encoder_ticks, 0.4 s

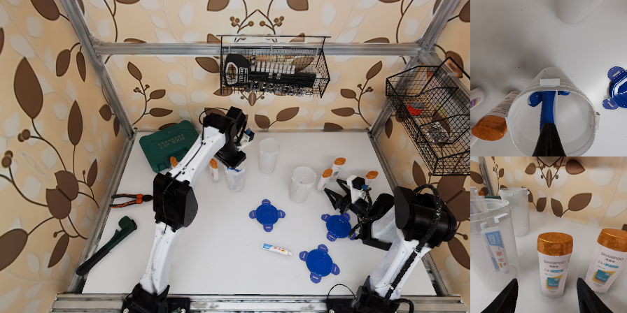R joints -19 115 26 81 -54 -8, 388 -289 80, 80 59 -9, 59 -81 0, 62. L joints -27 134 137 -82 3 16, 439 80 144, 16 -13 -98, -68 -73 -2, 0. Camera -119 61 887, 63 1 -78, 0 -100 -1
1836,3360,2338,2968,1431,1962,62,1741,3568,3606,1119,2079,2235,0

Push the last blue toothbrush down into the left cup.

1836,3360,2338,2968,1431,1962,62,1750,3489,3513,1157,2099,2250,0
